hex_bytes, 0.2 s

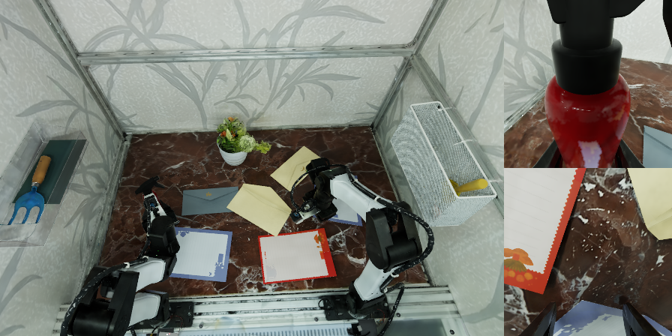R 222 920 420, -3 100 1, -48 -3 88, 62. L -336 858 417, -47 23 85, 88 5 47, 44. Camera 968, 0 83 56, 100 1 0

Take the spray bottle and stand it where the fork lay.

86E89C7007CE84290058B7C772287A9597FD7BFB37
